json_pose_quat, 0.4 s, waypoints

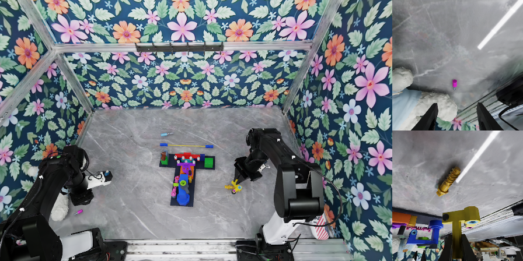R 235 -225 106, -24 42 -87, -87 -50 0, 10. L 174 375 105, -5 15 -99, -83 -55 -4, 48. Camera -119 -67 883, 62 1 -78, 0 -100 -1
{"right": {"position": [0.235, -0.225, 0.106], "rotation": [0.125, -0.838, 0.484, 0.218], "gripper": 0.010}, "left": {"position": [0.174, 0.375, 0.105], "rotation": [0.056, -0.878, 0.472, 0.060], "gripper": 0.048}}

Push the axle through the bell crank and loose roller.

{"right": {"gripper": 0.000}, "left": {"position": [0.162, 0.405, 0.075], "rotation": [0.058, -0.871, 0.476, 0.106], "gripper": 0.049}}
